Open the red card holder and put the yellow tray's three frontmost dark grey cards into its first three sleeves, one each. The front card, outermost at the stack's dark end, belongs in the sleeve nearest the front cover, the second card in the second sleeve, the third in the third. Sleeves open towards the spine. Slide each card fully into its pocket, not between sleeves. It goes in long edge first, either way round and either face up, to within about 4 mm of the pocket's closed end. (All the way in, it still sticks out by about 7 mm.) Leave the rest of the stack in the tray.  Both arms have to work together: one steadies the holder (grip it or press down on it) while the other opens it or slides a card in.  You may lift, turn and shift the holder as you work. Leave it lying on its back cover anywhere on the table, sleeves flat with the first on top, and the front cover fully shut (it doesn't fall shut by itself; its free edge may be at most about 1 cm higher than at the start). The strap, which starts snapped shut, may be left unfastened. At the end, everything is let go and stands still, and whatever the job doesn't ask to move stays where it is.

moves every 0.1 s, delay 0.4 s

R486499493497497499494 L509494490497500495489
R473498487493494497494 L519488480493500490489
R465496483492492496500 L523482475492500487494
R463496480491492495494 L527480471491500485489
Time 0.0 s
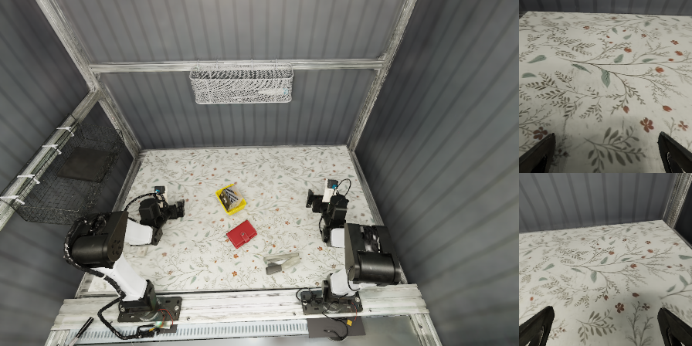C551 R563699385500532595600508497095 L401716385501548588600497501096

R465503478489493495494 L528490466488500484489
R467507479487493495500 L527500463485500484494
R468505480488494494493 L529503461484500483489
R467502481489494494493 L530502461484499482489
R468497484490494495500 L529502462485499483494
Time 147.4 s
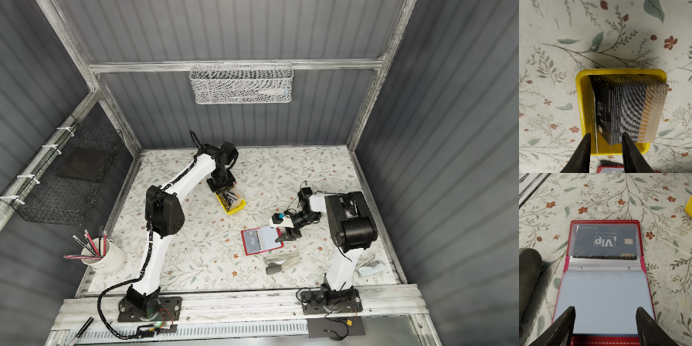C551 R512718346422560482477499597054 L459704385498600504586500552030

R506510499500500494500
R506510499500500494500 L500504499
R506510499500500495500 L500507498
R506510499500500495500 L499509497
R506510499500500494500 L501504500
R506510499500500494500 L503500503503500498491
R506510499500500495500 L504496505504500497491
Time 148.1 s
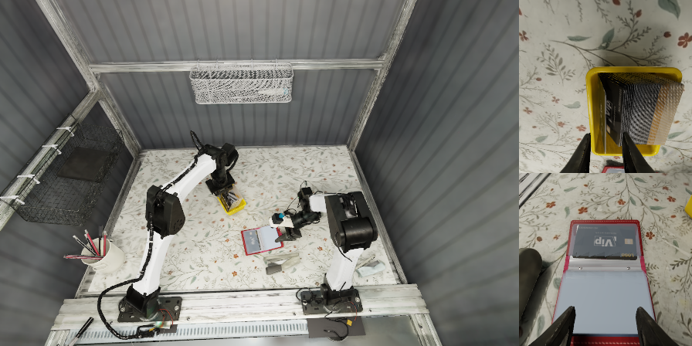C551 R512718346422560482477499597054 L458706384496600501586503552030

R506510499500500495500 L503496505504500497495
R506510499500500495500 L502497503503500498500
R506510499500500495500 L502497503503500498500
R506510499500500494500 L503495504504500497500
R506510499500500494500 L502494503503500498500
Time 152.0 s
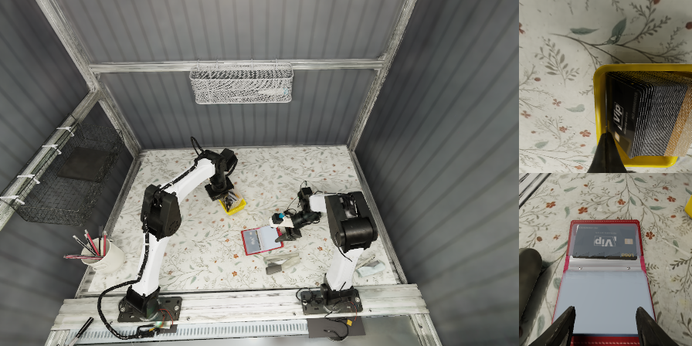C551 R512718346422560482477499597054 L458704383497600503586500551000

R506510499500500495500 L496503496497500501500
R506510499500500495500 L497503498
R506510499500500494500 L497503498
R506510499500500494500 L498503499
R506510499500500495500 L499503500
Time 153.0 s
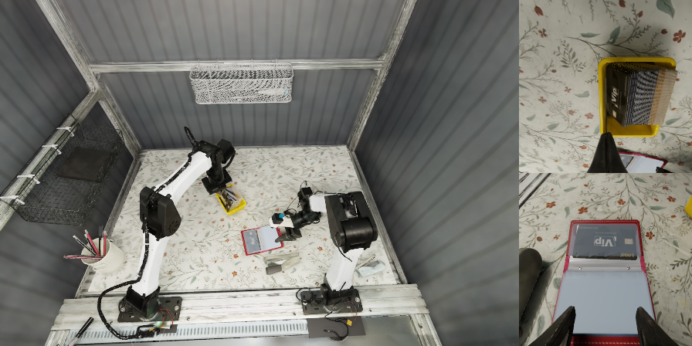C551 R512718346422560482477499597054 L457697382497600503586501551000

R506510499500500495500 L500503501
R506510499500500494500 L501503501
R506510499500500494500 L501502501
R506510499500500495500 L501502500
R506510499500500495500
R506510499500500495500
R506510499500500494500
R506510499500500494500 L505490494503502493500
R506510499500500495500 L509481487506504486500
R506510499500500495500 L515477477509505479500
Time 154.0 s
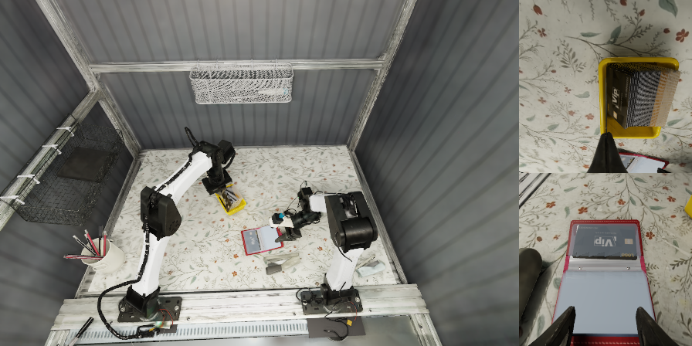C551 R512718346422560482477499597054 L457698382497600502586501551000

R506510499500500495500 L522467476515505473500
R506510499500500495500 L528469478518506470500
R506510499500500494500 L533476480519506469500
R506510499500500494500 L536485481518507469500
R506510499500500495500 L539488480517507469500
R506510499500500495500 L539487481518507468500
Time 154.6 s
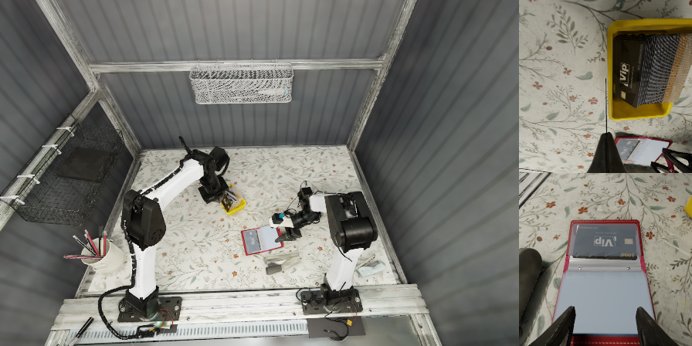C551 R512718346422560482477499597054 L457696369514599504586486548000

R506510499500500494500 L539484482519506467500
R506510499500500494500 L539483483519506467500
R506510499500500495500 L540482484519506466500
R506510499500500495500 L540482484519506466500
R506510499500500494500 L540482484519506465500
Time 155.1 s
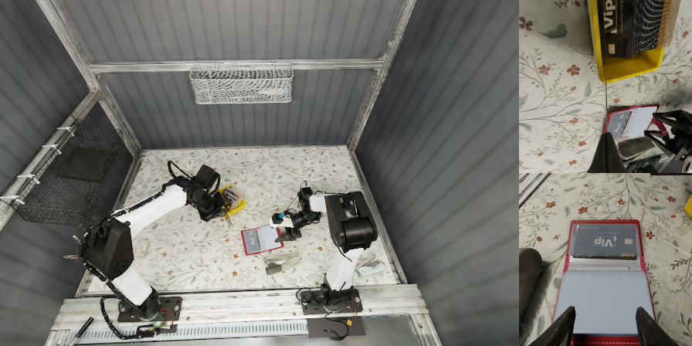C551 R512718346422560482477499597054 L464701355543590513581456539000

R506510499500500494500 L540482485519506465500
R506510499500500495500 L541480487520506464500
R506510499500500495500 L539482493520506465500
R506510499500500495500 L537481499519505467500
R506510499500500495500 L533482504518504471500
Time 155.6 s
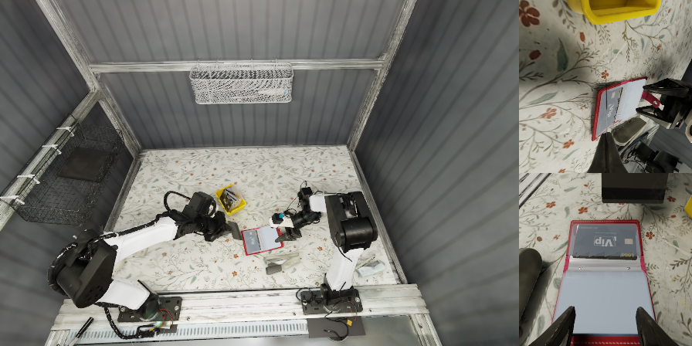C551 R512718346422560482477499597054 L473709341569569519564428528000

R506510499500500494500 L526473506516503477500
R506510499500500494500 L519470505513502483500
R506510499500500495500 L515474506511502487500
R506510499500500495500 L513483504509502489500
R506510499500500494500 L512492502507502491500
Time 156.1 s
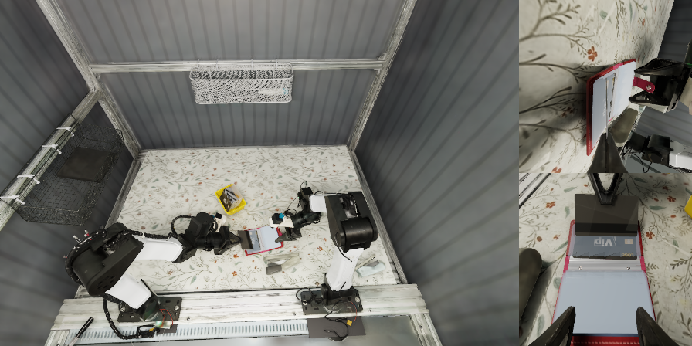C551 R512718346422560482477499597054 L481714338584549523546413518000

R506510499500500494500 L511493501506502492500
R506510499500500495500 L510490501507502492500
R506510499500500495500 L510487502507502492500
R506510499500500494500 L511487502507502493500
R506510499500500494500 L512488502506502494500
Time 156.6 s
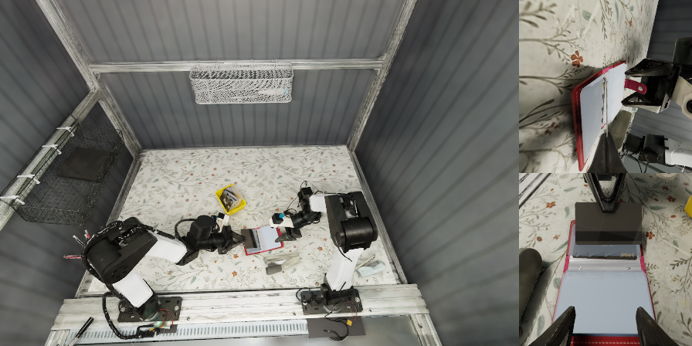C551 R512718346422560482477499597054 L484716339586545524543411515000

R506510499500500495500 L512488502505502494500
R506510499500500495500 L510488502505501494500
R506510499500500494500 L509488502505501495500
R506510499500500494500 L508487502504501495500
R506510499500500495500 L507487502504501495500
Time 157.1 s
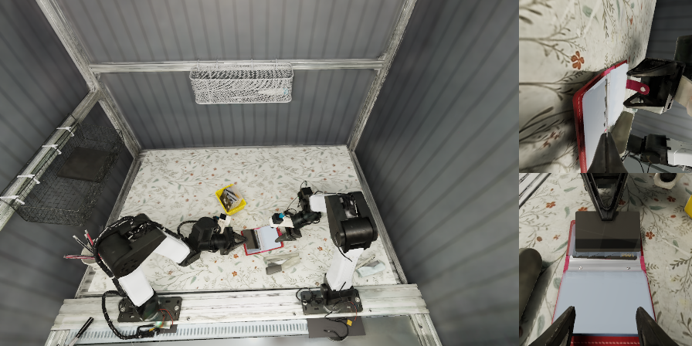C551 R512718346422560482477499597054 L485716340587543525541410513000

R506510499500500495500 L507487502504501495500
R506510499500500494500 L507487502504501495500
R506510499500500494500 L507487502504501496500
R506510499500500495500 L506488503504500496500
R506510499500500495500 L504490503504500497500
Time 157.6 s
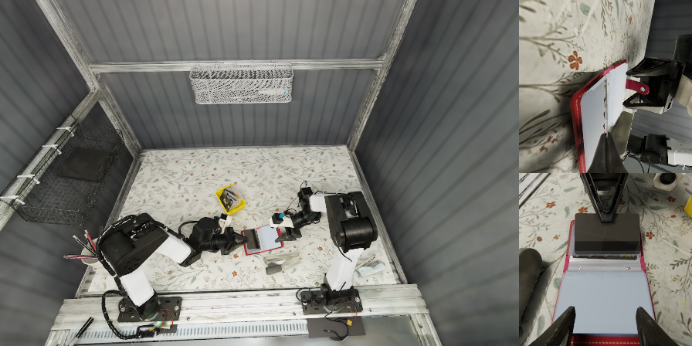C551 R512718346422560482477499597054 L486716339587542525540409513000

R506510499500500494500 L503491504503500497500
R506510499500500494500 L502494504
R506510499500500495500 L501496503
R506510499500500495500
R506510499500500494500
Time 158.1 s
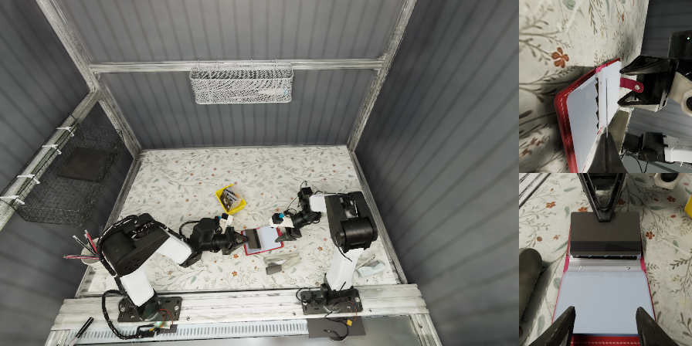C551 R512718346422560482477499597054 L487714340589539525537408510000

R506510499500500494500
R506510499500500494500
R506510499500500495500
R506510499500500495500
R506510499500500494500
R506510499500500494500
R506510499500500495500
R506510499500500495500
R506510499500500494500
R506510499500500494500
R506510499500500495500
R506510499500500495500 L504502499
R506510499500500494500 L507503499
R506510499500500494500 L509503500499501500500
R506510499500500495500 L510505501
R506510499500500494500 L509508502
R506510499500500494500 L509510501
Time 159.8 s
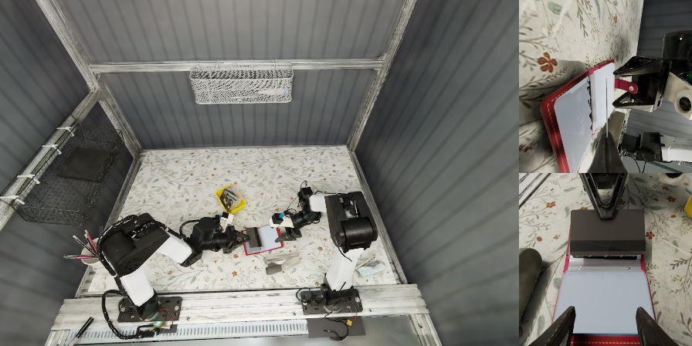C551 R512718346422560482477499597054 L488713340589537525536407509000

R506510499500500494500 L508509501
R506510499500500495500 L505506503
R506510499500500495500 L503503504
R506510499500500494500 L501502505
R506510499500500494500 L501502505
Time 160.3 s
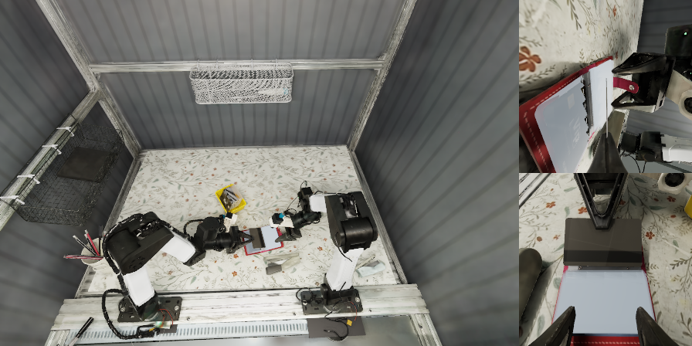C551 R512718346422560482477499597054 L492714339590538522537407509000

R506510499500500495500 L502502505
R506510499500500495500 L502502505
R506510499500500494500 L501501504
R506510499500500494500 L501501502
R506510499500500495500
R506510499500500495500
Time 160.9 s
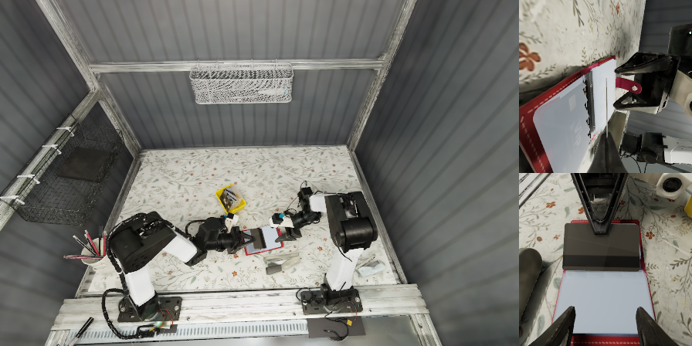C551 R512718346422560482477499597054 L492715340590538523537408510000

R506510499500500494500
R506510499500500494500
R506510499500500495500
R506510499500500495500 L500499499
R506510499500500494500 L501499499
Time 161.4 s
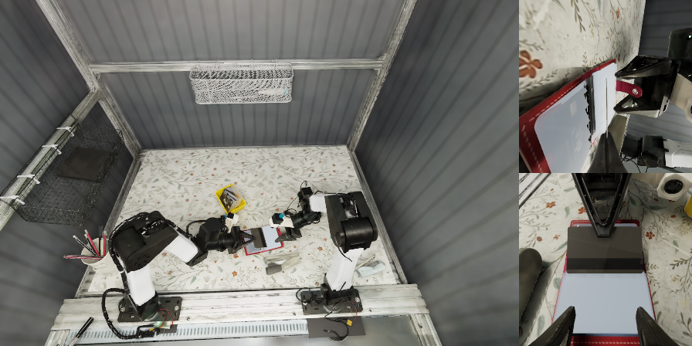C551 R512718346422560482477499597054 L492715340589538524537407509000

R506510499500500494500
R506510499500500495500
R506510499500500495500
R506510499500500494500
R506510499500500494500
R506510499500500494500
R506510499500500495500
R506510499500500494500
R506510499500500494500
R506510499500500494500
R506510499500500495500 L500501500
R506510499500500495500 L500503500
R506510499500500494500 L500504500
R506510499500500494500 L500505500
R506510499500500495500 L500506500
R506510499500500495500 L500506500
R506510499500500494500 L500506500
R506510499500500494500 L501505500
R506510498500500494500 L501504500
R506510499500500495500 L501504500
R506510499500500495500 L500504500
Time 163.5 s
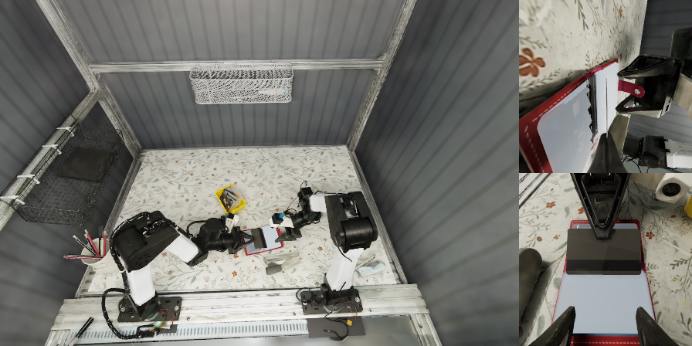C551 R512718346422560482477499597054 L493716340589539524537408510000

R506510499500500494500 L500503500
R505510499500499494500 L500503500
R505510498500499494500 L500503499
R505510499500499495500 L499503499
R505510499500499495500 L499503499
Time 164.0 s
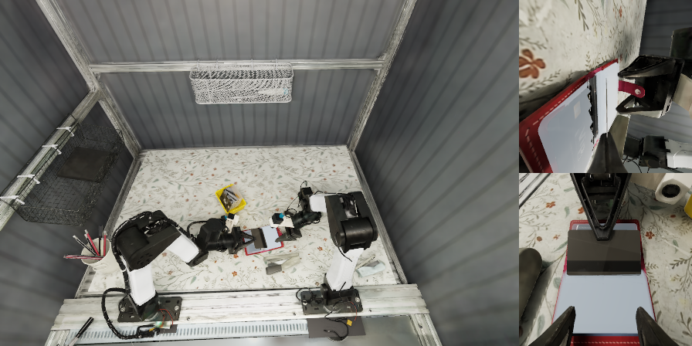C551 R512718347422560482477499597054 L493716340590537524536407509000

R505510498500499494500 L499502499
R505510499500500494500 L499503499
R505510499500500494500 L499503499
R505510499500500495500 L499503499
R505510499500500495500 L499502499
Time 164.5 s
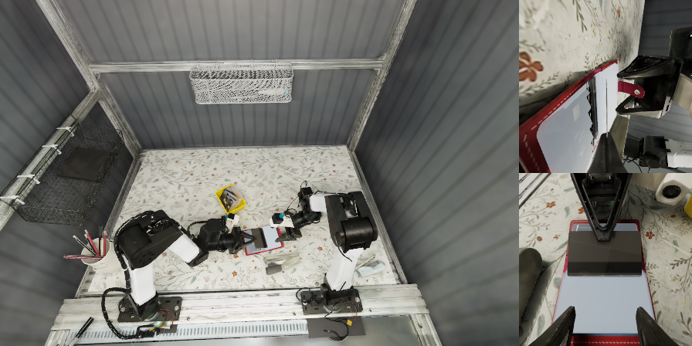C551 R512718347422560482477499597054 L493717340590537524536407508000

R505510499500500494500 L499502499
R505510499500500494500 L499502499
R505510499500500494500 L499502499
R505510499500500495500 L499502499
R505510498500500494500 L499502499
R505510499500500494500 L499502499
R505510499500500495500 L499502499
R505510499500500495500 L499502499
R505510498500500494500 L499502499
R505510499500500494500 L499502499
R505510499500500494500 L499502499
R505510499500500495500 L499502499
R505510498500500494500 L498502499
R505510499500500494500 L497502499
R505510499500500495500 L497502499
R505510499500500494500 L497502499
R505510499500500494500 L497502499
R505510499500500495500 L497502499
R505510499500500495500 L497502498
R505510499500500494500 L498502498
R505510499500500494500 L498502498
R505510499500500495500 L498502498
R505510499500500495500 L498502498
R505510499500500494500 L499502498
R505510499500500494500
R505510499500500495500
R505510499500500495500
R505510498500500494500 L501502500
R505510499500500494500 L502502500
R505510499500500494500 L503502501
R505510499500500495500 L505502502
R505510499500500495500 L506501503
R505510499500500494500 L509501504
R505510498500500494500 L510500504
R505510499500500495500 L511499504
R505510499500500494500 L510500504
R505510499500500494500 L509500503
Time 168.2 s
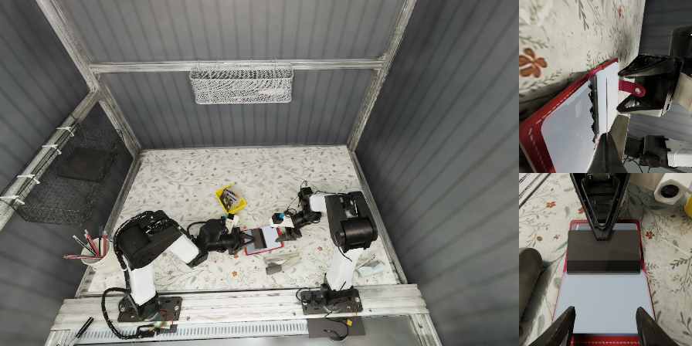C551 R512718347422560482477499597054 L493717340590537524536407508000

R505510499500500495500 L509500503
R505510499500500495500 L509500503
R505510498500500494500 L509500503
R505510499500500494500 L508500502
R505510498500500495500 L508500502
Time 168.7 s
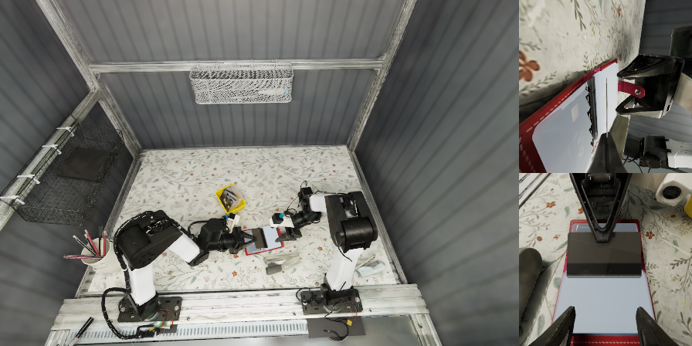C551 R512718347422560482477499597054 L494717340590537524537407508000

R505510499500500495500 L508500502
R505510499500500494500 L508501502500500500508
R505510498500500494500 L507502502
R505510498500500494500 L509504503
R505510499500500495500 L512504504
R505510499500500495500 L512505504
R505510499500500494500 L515505504
R505510498500499494500 L517505505
R505510498500499495500 L516504505
R505510498500499495500 L516503505
R504510498500499495500 L514502505501499499508
R504510498500499495500 L513501505
R503510498500499495500 L513501504
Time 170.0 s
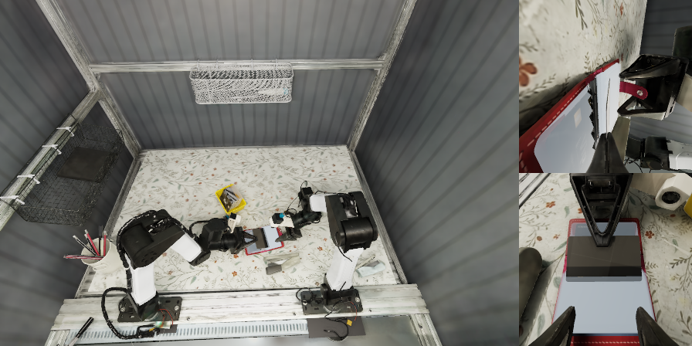C551 R512718347422560482478499597054 L495718341590538523537407509001

R503510498500499495500 L512500505
R503510498500499495500 L512500505
R504510498500499495500 L512499505
R504510498500499495500 L512499504
R503510498500499495500 L512499505
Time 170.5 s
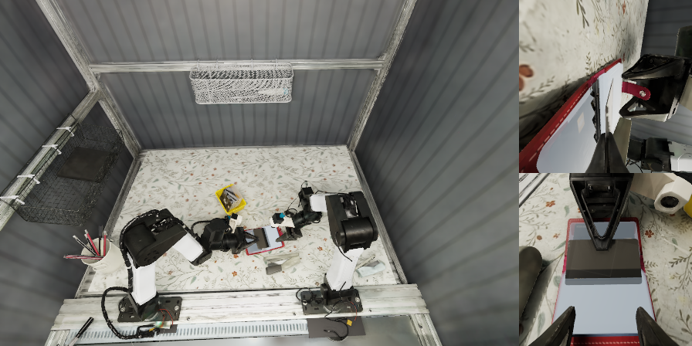C551 R512718347422560483478499597054 L496718341590538523537408509002

R503510498500499495500 L512499504
R503510498500499495500 L508499503501499499490
R504510498500499495500 L504500501
R504510498500499495500 L503500501
R503510498500499495500 L502499501501499499514
R503510498500499495500 L501498500501499499510
R503510498500499495500 L501496501502500499506
R504510498500499495500 L500495500
R504510498500499495500 L498495500
R504510498500500495500 L495494500
R503509498500500495500 L495494501
R503509498500499495500 L496493500
R503509498500500495500 L498492502503500498500
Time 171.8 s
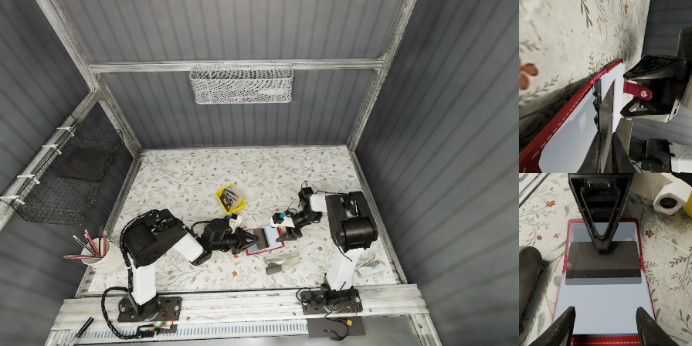C551 R512718347422560483478499597054 L495719340589539523538408510011

R504509499500500495500 L499492502503500498500
R504509499500500495500 L500492504503500497500
R504509499500500495500 L501492504503500497500
R504509498500500495500 L501492504503500497500
R504509499500500495500 L501492504503500497500
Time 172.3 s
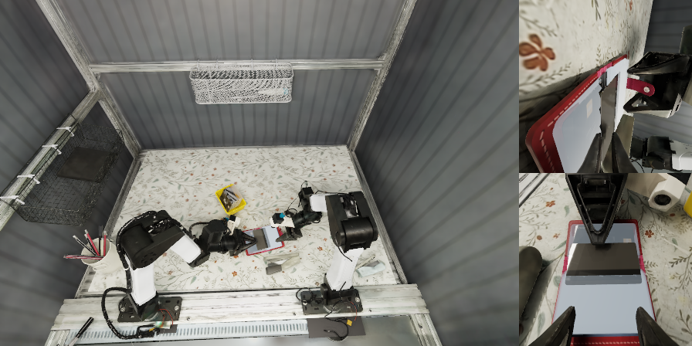C551 R512718347422560483478499597054 L494719339589540523539408511011

R504509498500500495500 L501492504503500498500
R504509498500500495500 L501492504503500498500
R504509498500500495500 L502493504503499498500
R504509498500500495500 L502493504503500498500
R504509498500500495500 L502493503503500498500
R503509498500500495500 L502493503503500498500
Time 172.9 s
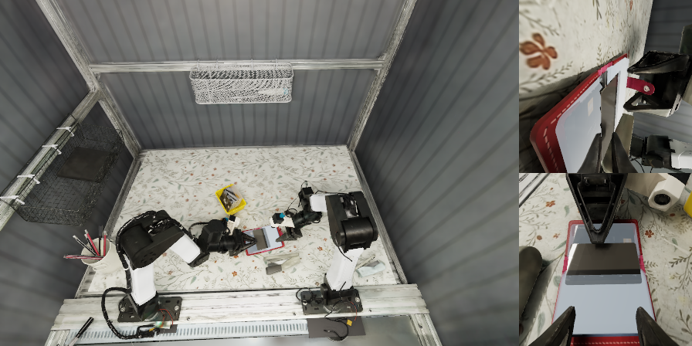C551 R512718347422560483478499597054 L493719339589540522538408511011

R503509498500500495500 L503493503503500498500
R504509498500500495500 L503493502503500498500
R504509499500500496500 L503493502503500498500
R504509499500500496500 L503493502503500498500
R504509498500500495500 L503494502503500498500
R503509498500499495500 L502494502
R503509498500499495500 L502496501
R503509498500500495500 L502498501
R504509499500500495500 L501499500
R504509499500500495500
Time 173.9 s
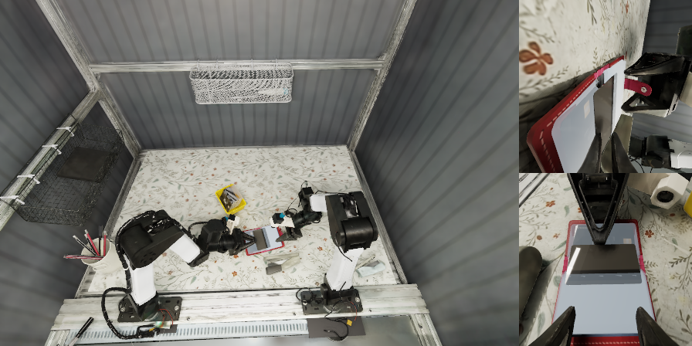C551 R512718347422560483478499597054 L493718340589538523537408509011

R504509499500500495500
R504509499500500495500 L497499500498500505500
R504509499500500495500 L493499500496500510500
R504509499500500495500 L492501500495500514500
R504509498500500495500 L492507500494500516500
R504509498500500495500 L492519499493500514500
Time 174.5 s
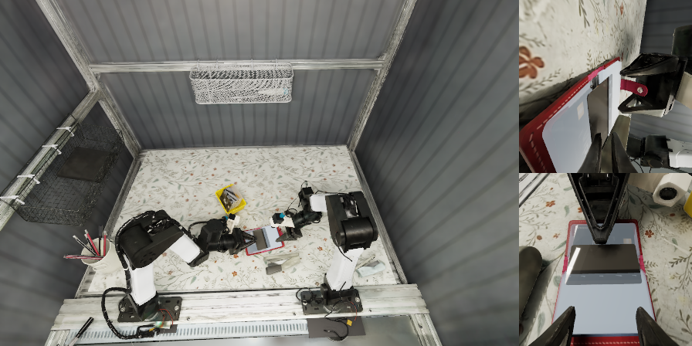C551 R512718347422560483478499597054 L493717340589538524537407508011

R504509498500500495500 L491527496493499512500
R504509498500500495500 L492526496494499509500
R503509498500500495500 L495522497495499506500
R503509498500500495500 L496521497495500505500
R504509499500500495500 L496521496495500505500
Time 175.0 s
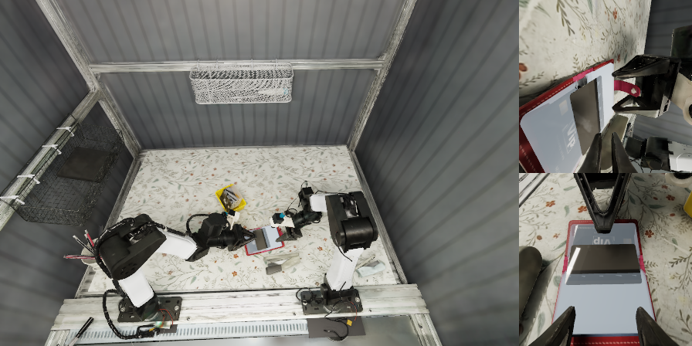C551 R512718347422560483478499597054 L492714341585547523546412509011

R504509499500500495500 L496519497496500505500
R504509499500500495500 L497516497496500504500
R504509498500500495500 L497516497496500504500
R504509499500500495500 L497516497496500504500
R504509499500500495500 L497516497496500504500
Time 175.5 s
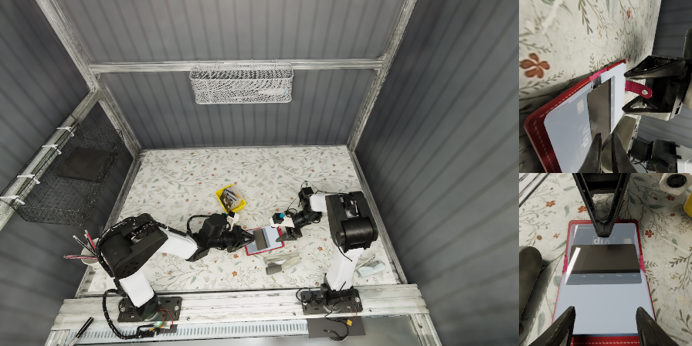C551 R512718347422560483478499597054 L492716341584549523548413510011

R504509498500500495500 L497513497497500503500
R504509499500500495500 L498508498498500502500
R504509498500500495500 L499504499
R504509498500500495500 L499504499
R503509498500500495500 L499504499
R503509498500500495500 L499503499
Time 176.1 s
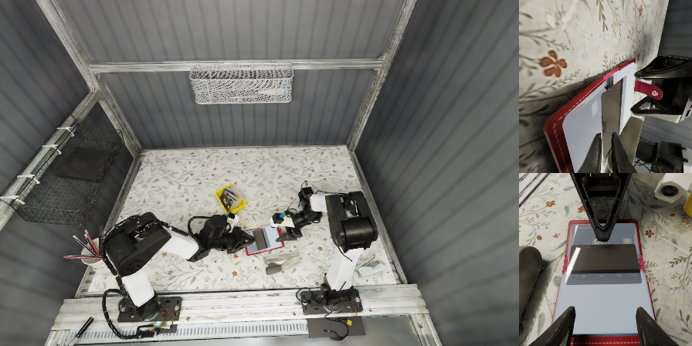C551 R512718347422560483478499597054 L491719340583551522550414512011

R504509498500500495500 L499503499
R504509499500500496500 L499503499
R504509499500500496500 L499503499
R504509498500500495500 L499503499
R503509498500500495500 L498503499
R503509498500500495500 L498503499
R503509498500500495500 L498503499
R504509499500500495500 L499503499
R504509499500500496500 L498503499
R504509499500500496500 L498503499
R504509498500500495500 L498503499
R503509498500499495500 L499503499
R503509498500499495500 L498503499
R503509498500500495500 L498502499
R504509499500500495500 L500501499499500502500
R504509499500500495500 L502501499498500503500
R504509499500500495500 L503500500498500504500
R504509499500500495500 L504500499498500504500
R504509499500500495500 L504500499499500503500
R504509499500500495500 L504500499
R504509499500500495500 L504500499
R504509498500500495500 L504499499
R504509498500500495500 L504499499
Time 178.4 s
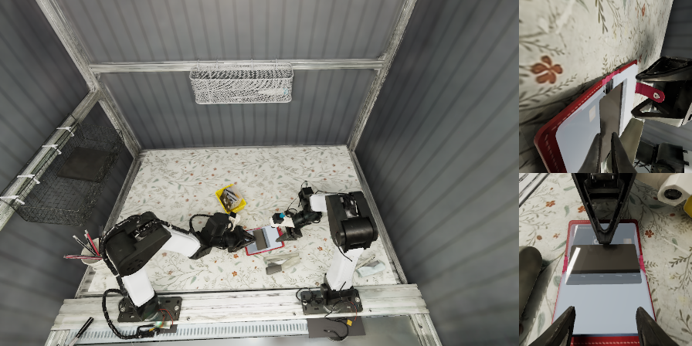C551 R512718347422560483478499597054 L492719341582553520552415513010

R503509498500500496500 L503499499
R504509498500500495500 L503499499
R503509498500500495500 L503499499
R503509498500500495500 L503499499
R504509498500500495500 L503499499
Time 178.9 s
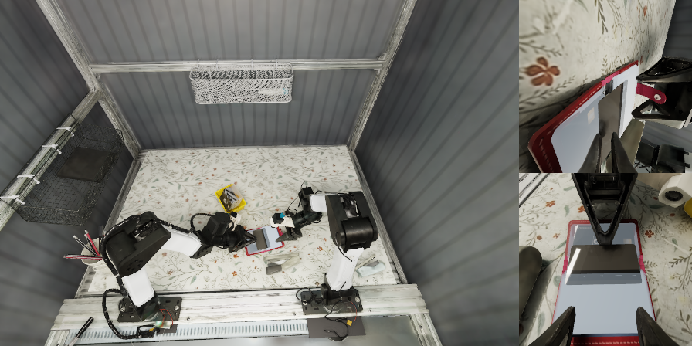C551 R512718347422560483478499597054 L493719341582554520552416514010

R504509499500500496500 L503499499
R504509499500500495500 L502499499
R503509498500500495500 L502499499
R503509498500500495500 L502499499
R504509499500500495500 L502499499
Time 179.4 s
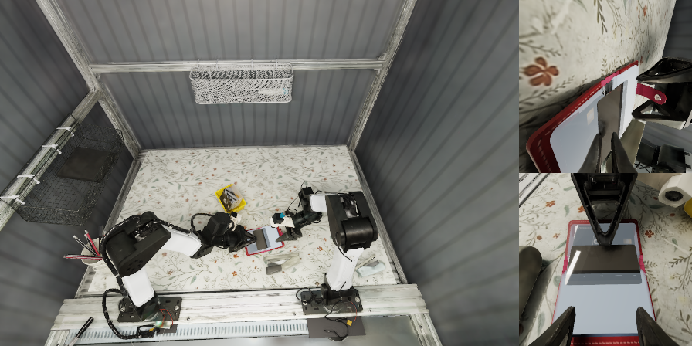C551 R512718347422560483478499597054 L493719341581554521553416513010

R504509499500500496500 L502499499
R504509499500500496500 L502499499
R503503499500498495500 L502499499
R501497499500497495500 L502499499
R509493501500497496500 L502499499
R517490502500498496500 L502499499
R517492501 L502499499
R514494500 L502499499
R504501496498499502500
R498505496498499503500
R495507497498500504500
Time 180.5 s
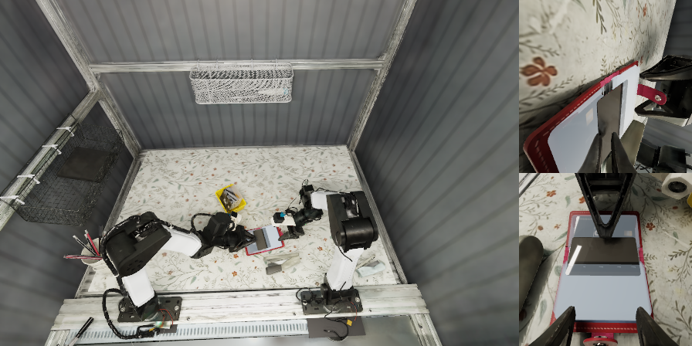C551 R517718349427566482475498597054 L493719341581555521553416513010

R495509497499501504500
R494510497499501504500
R494512497499501503500
R494511497 L503498500
R494510497 L505497501
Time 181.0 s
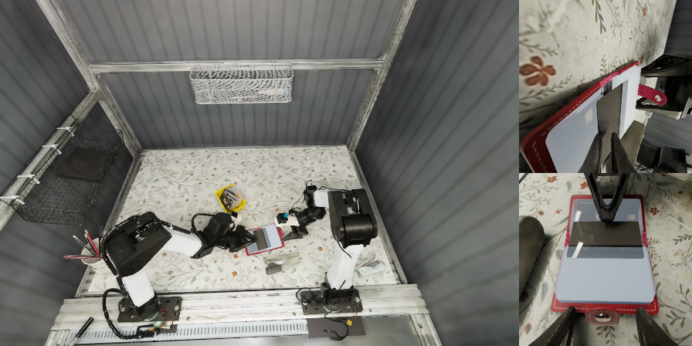C551 R519721348427566481475499597054 L493719341581555521553416513010

R495510496 L508496503
R495510496 L510494504
R495510496 L512492505
R494510496 L513491505
R495510496 L514490506
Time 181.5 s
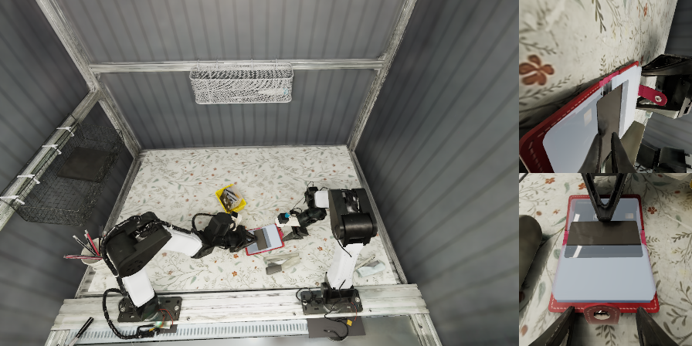C551 R519721349426564482476500597054 L494719341580556521554417514010

R495510496 L514489507503499497500
R494510496 L513488507503499497500
R495510496 L512487508503499497500
R495510496 L514486509503500496500
R495510496 L513486508504500495500
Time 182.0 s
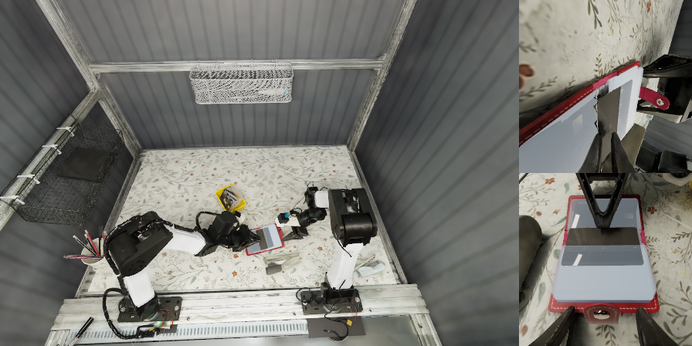C551 R519721349426564482476500597054 L497720341579558520556419516010

R495510496 L512485508504500495500
R495510496 L510485508505500495500
R495510496 L509485508505500495500
R495510496 L508485508505500495500
R495510496 L508485508505500495500
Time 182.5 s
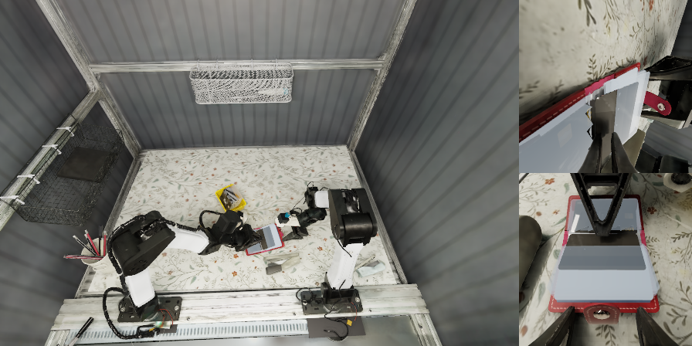C551 R519721349426564482476500597054 L499720341578559519557420517010

R495510496 L508485508505500495500
R495510496 L508485508505500495500
R495510496 L507486508504500495500
R495510496 L506487507504500495500
R495510497 L505489506504500496500
R496510497 L503491505503500497500
R496510497 L502494504502500498500
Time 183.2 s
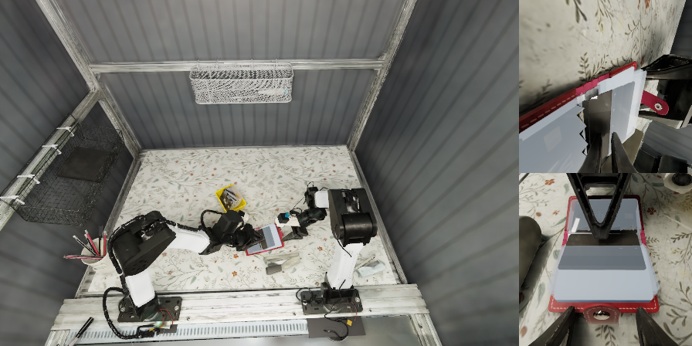C551 R519721349425564482476500597054 L500719342579559519556419516010

R496510496 L501496503
R496510496 L500497501
R496510496
R496510497
R497510497
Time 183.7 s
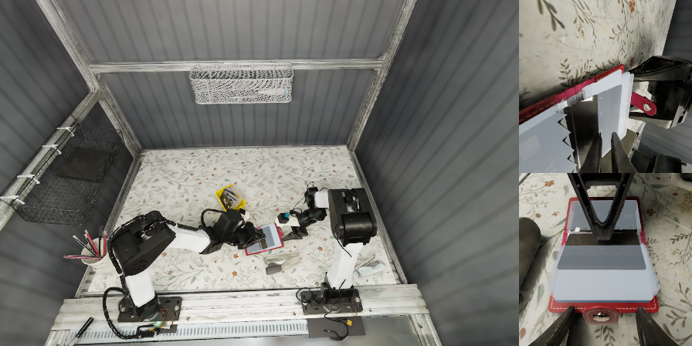C551 R519721349425563482477500597054 L502717343580556521554417514010

R500498497 L494499498
R503486498500500499500 L488499496500501500500
R506480498 L483499494
R507473499 L478499492
R502466499 L482500492
R497461499 L486502493
R486467495500500503500 L492504494
R477474492499501503500 L494505494
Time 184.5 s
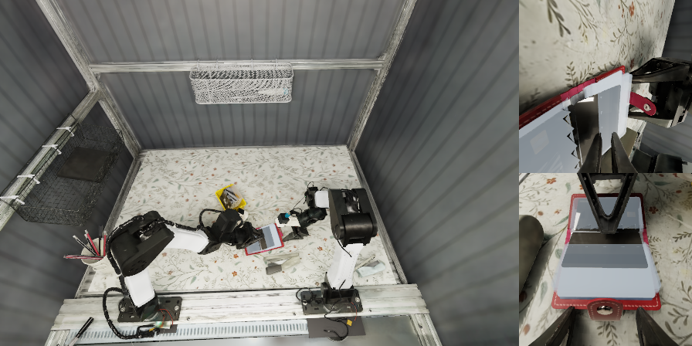C551 R521719348427566481475501597054 L498717343580556522554417514010

R472488491498501504500 L496506494
R472497492498502504500 L496507494
R480499495498503504500 L495509494
R486502499499504505500 L495511493497501501500
R490503502500504505500 L495512493497501501500
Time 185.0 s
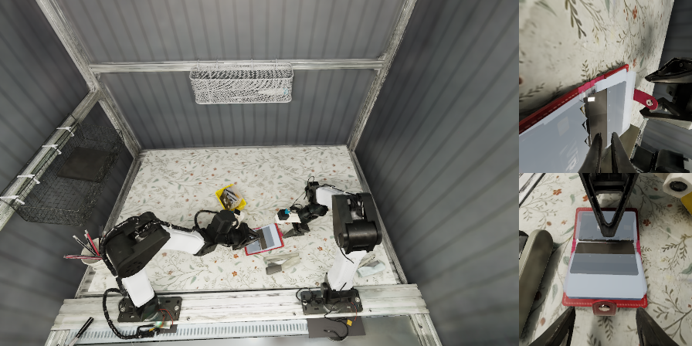C551 R517713348428567481473499596054 L497717343581555522553416512010

R491504500499503505500 L495513493497501501500
R492505499498502505500 L495513492496501502500
R493504499498502505500 L494513492496501502500
R494504498498501505500 L494513492496501502500
R495504497498501505500 L494513492496501502500
